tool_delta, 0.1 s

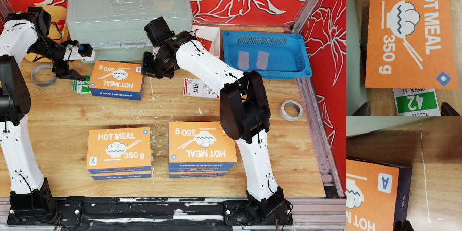R -46 759 558, -37 89 27, 92 38 3, 0. L -263 763 572, 57 82 9, -8 16 -98, 70. Camera 852, 4 88 47, 100 -5 0

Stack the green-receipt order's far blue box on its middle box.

R492508523501499501500 L488501519501499502499
